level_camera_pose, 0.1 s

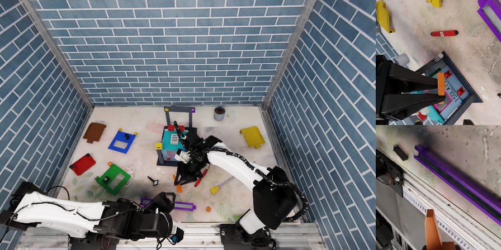R -49 722 281, -59 75 -31, 74 65 17, 19. L -76 677 203, 43 65 62, -62 72 -32, 34. Camera 875, -1 78 63, 100 2 0
R488681320441575469574565517019 L481669301543565562438572468034

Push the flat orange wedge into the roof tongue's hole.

R487677320438572469570569520000 L481668301542564564438572469034
